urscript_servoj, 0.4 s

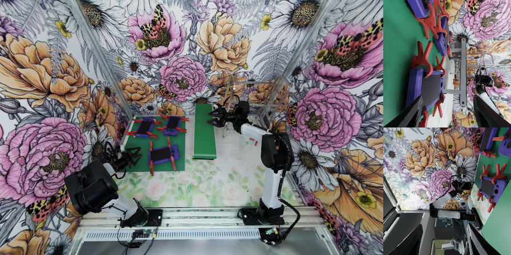R joints 10 122 89 40 -86 96, 445 -54 276, -10 99 1, 0 1 -100, 62. L joints 42 95 36 0 76 -27, 318 370 114, 74 -64 -21, 10 -21 97, 70. Camera -65 58 796, 65 -1 -76, -1 -100 0
servoj([0.1776, 2.1325, 1.5500, 0.6945, -1.5004, 1.6806]) # right
rq_move(85) # right
servoj([0.7315, 1.6581, 0.6341, -0.0037, 1.3221, -0.4646]) # left
rq_move(62) # left

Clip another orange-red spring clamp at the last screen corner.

servoj([0.7331, 1.6414, 0.6410, -0.1318, 1.3065, -0.4535]) # left
rq_move(64) # left
